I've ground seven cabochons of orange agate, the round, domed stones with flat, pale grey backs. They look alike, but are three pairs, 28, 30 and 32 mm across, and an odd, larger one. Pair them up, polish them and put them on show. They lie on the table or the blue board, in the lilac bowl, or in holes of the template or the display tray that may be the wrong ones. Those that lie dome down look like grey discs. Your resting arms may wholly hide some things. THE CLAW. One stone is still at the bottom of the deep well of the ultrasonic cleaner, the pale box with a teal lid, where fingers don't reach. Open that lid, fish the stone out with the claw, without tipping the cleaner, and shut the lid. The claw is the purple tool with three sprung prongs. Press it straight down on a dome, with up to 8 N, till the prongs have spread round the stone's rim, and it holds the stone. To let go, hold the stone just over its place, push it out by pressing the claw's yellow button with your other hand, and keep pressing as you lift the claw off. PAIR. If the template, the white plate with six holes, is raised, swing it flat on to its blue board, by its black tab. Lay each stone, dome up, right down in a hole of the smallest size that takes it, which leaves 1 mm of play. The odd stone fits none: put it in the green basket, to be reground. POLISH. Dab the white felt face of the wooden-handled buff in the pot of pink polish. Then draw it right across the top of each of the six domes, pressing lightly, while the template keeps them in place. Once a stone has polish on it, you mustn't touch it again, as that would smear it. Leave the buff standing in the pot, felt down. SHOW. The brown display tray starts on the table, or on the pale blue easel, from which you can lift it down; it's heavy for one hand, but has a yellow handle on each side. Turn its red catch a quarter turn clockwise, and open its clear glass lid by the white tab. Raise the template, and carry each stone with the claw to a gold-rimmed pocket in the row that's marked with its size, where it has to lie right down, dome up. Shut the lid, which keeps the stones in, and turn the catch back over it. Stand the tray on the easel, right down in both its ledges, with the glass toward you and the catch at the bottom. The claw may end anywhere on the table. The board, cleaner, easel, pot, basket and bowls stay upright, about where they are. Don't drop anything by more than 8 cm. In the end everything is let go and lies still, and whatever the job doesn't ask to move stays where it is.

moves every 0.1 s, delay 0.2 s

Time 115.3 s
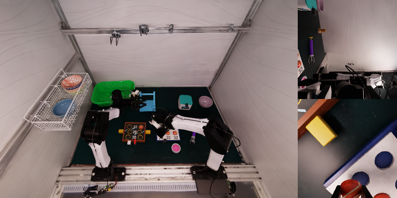C549 R516707345481597516567500574027 L493657378600500502500400500043

R502492509504500505500
R502492508503500504500
R502493507503500503500
R503494506502500503500
R502493505503500503500
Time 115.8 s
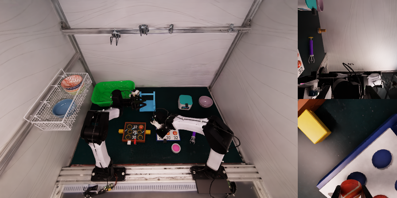C549 R518709346482597516567500574027 L493657378600500502500400500043

R501493505503500503500
R499491506503500504500
R498490507503500504500
R498490507503500504500
R498490506503500504500
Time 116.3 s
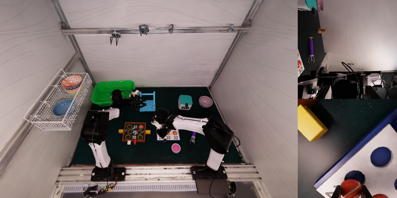C549 R519709345482597516568501573027 L493657378600500502500400500043

R498491505503499504500
R498492504503499503500
R498496502
hold
hold
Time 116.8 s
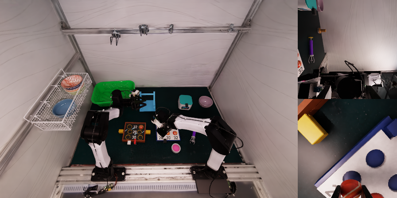C549 R519707347479596518568501574028 L493657378600500502500400500043

R501502499
hold
hold
hold
hold
R501504501
